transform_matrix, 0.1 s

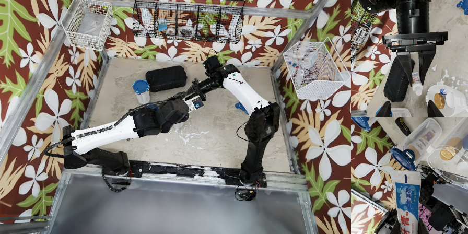R 303 25 235, -26 83 -50, -53 -55 -64, 18. L 233 34 307, 83 -33 -45, -56 -50 -66, 39. Camera -178 43 944, 47 2 -88, 7 -100 2
right matrix: 0.806 -0.531 -0.262 0.303 -0.096 -0.554 0.827 0.025 -0.585 -0.641 -0.497 0.235; gripper: 0.018
left matrix: 0.008 -0.558 0.830 0.233 -0.803 -0.498 -0.327 0.034 0.595 -0.664 -0.453 0.307; gripper: 0.039

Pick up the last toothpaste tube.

right matrix: 0.792 -0.550 -0.264 0.295 -0.064 -0.504 0.861 0.029 -0.607 -0.665 -0.435 0.260; gripper: 0.015
left matrix: 0.008 -0.558 0.830 0.233 -0.803 -0.499 -0.327 0.035 0.597 -0.663 -0.452 0.307; gripper: 0.040
